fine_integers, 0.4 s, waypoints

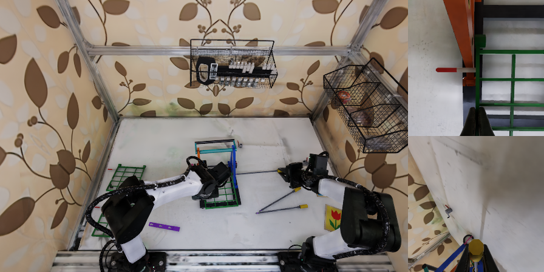R 349 -280 64, 63 41 -67, -71 -6 -70, 13. L 246 65 74, 31 3 -95, 9 -100 0, 4. Camera -130 63 898, 63 0 -77, 0 -100 0
34900,-27994,6378,-18225,14383,-3315,1311,24571,6502,7379,-30854,-1324,-4984,376

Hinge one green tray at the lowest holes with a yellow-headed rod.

35026,-27106,6398,-18143,14505,-3508,0,24571,6502,7379,-30860,-1318,-5000,0
